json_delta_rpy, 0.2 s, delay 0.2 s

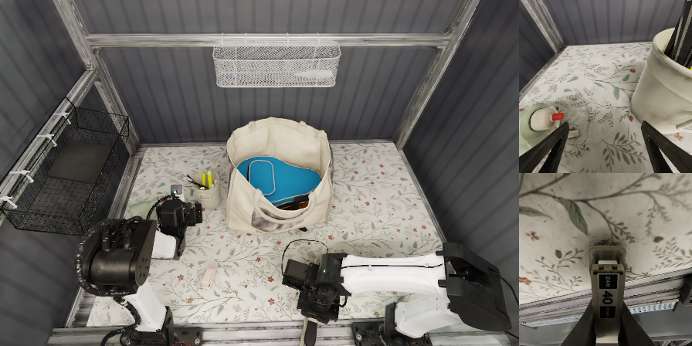R 50 -99 30, -14 5 -99, -33 -95 0, 23. L 409 312 46, 88 12 -45, 10 -99 -8, 94. Camera -137 53 865, 64 -2 -77, -2 -100 0

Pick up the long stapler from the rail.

{"right": {"position": {"x": 0.5, "y": -0.5, "z": 18.3}, "rotation": {"roll": -0.2, "pitch": 0.0, "yaw": -0.2}, "grip": 0.00}, "left": {"position": {"x": -22.3, "y": -0.7, "z": 10.4}, "rotation": {"roll": 0.0, "pitch": 0.1, "yaw": -0.2}}}
